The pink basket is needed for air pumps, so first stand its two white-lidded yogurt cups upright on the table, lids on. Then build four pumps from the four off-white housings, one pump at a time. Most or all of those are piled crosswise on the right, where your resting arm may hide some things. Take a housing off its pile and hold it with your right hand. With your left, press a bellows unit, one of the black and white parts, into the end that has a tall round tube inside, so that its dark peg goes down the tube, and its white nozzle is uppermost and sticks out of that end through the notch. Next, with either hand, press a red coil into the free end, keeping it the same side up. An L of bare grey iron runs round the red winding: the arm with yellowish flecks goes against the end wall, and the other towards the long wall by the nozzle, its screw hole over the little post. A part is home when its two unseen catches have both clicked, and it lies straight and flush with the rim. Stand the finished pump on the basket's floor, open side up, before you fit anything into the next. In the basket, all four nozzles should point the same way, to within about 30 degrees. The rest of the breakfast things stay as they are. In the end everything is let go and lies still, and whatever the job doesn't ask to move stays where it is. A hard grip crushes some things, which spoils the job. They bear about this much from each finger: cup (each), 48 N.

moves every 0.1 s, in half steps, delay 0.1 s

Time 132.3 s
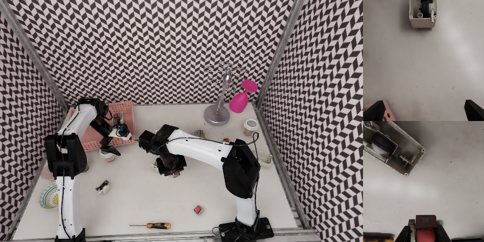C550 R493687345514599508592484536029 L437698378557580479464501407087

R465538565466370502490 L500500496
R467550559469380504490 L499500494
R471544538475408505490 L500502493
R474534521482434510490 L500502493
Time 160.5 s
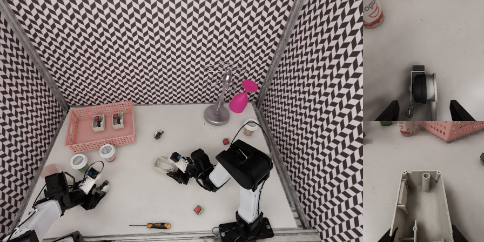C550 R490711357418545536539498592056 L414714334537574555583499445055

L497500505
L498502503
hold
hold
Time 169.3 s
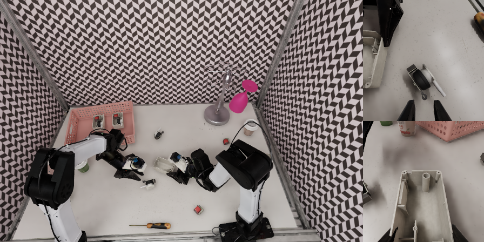C550 R490711357418545535539498592056 L459705343566572478471498404019

L511494490502408511535
L516496513508404505535
L515496536512418500519
L510500547511434498500
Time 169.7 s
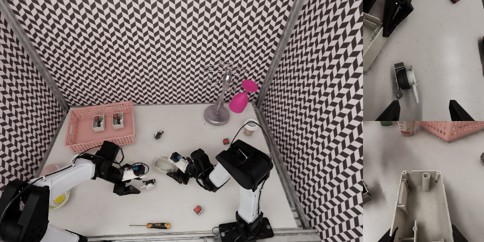C550 R490711357418545535539498592056 L459704334566575498503495400053

L507504552511454498500
L505510544511470498500
L503502535513482499500
L505496529513490501500
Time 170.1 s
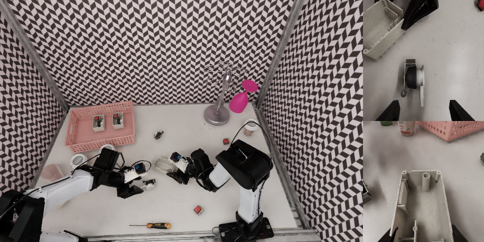C550 R490711357418545535539498592056 L459707336565575515528495404054

L505492525511492502500
L503494521511494502500
L503494518509494504500
L503494518509496504500
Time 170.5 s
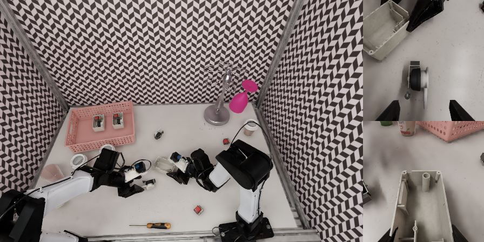C550 R490711357418545535539498592056 L459707338565574517530496405054

L502496516508496503500
L500494512506496502500
L500494507
L501496503
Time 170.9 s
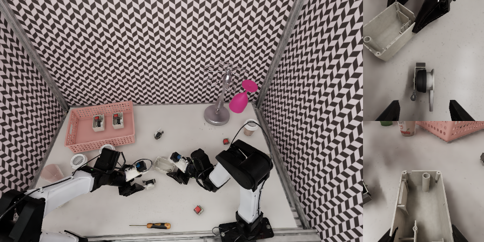C550 R490711357418545535539498592056 L459707340563575521532499405054

L502496501
L500496500
L501496498
hold
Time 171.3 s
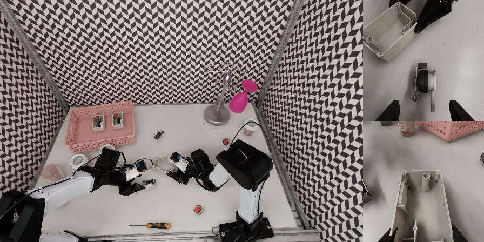C550 R490711357418545535539498592056 L459707340563575522532500405054

hold
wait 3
L507510500498504499500
L515518503498508499500
L517532504498508499500
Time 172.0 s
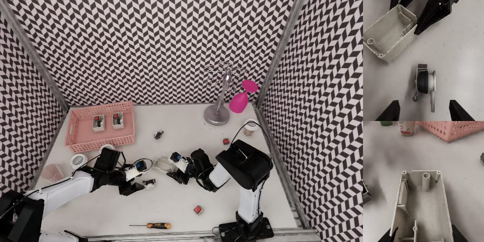C550 R490711357418545535539498592056 L460707340563574522532501405054

L517540504498506499500
L515536507
L513530506
L510520507
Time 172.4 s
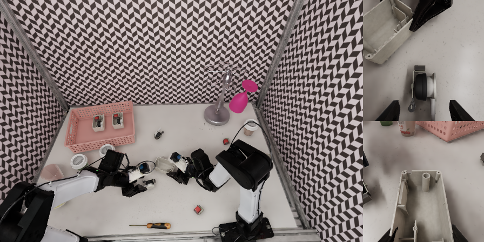C550 R490711357418545535539498592056 L462711340563575520530500405054

L507512504
L503506502
L503508499
L501508498
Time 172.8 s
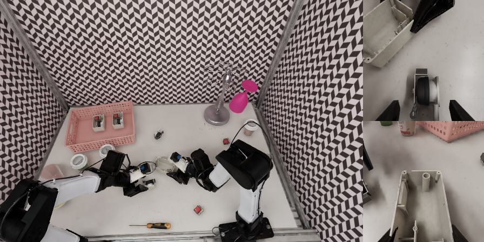C550 R490711357418545535539498592056 L463713341564574521529501404054

L501508498
L500506496
hold
hold
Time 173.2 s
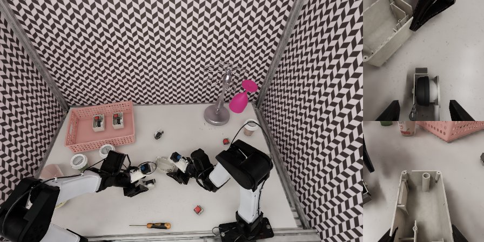C550 R490711357418545535539498592056 L463714341564575520529500404054

hold
hold
hold
hold
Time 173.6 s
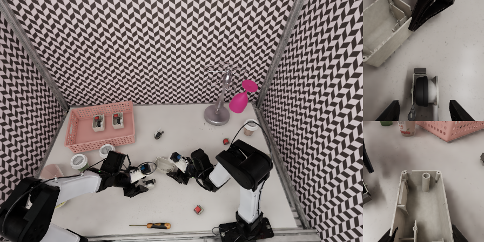C550 R490711357418545535539498592056 L463714341564574520529500404054

L502500501
L502502504
L502502504500500500460
L502502504500500500460
L502500504500500500465
L502498504502500501470
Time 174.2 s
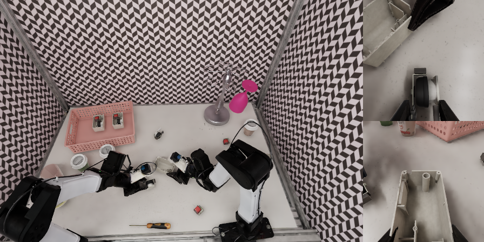C550 R490711357418545535539498592056 L463714341564574519529500404031

L502498504502500501470
L502498504502500501470
L502480504
L500460504
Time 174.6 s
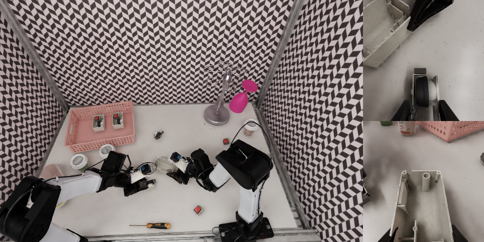C550 R490711357418545535539498592056 L463714341564574519529500404031

L489412524501508503490
L477366543502518504490
L471344571504538505490
L460352574499552509490
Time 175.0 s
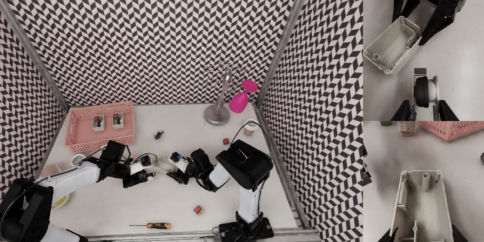C550 R490711357418545535539498592056 L463701348564574519525503403031

L500432555489576510490
L541500529481594511490
L571558489478588505490
L588574464481578500490
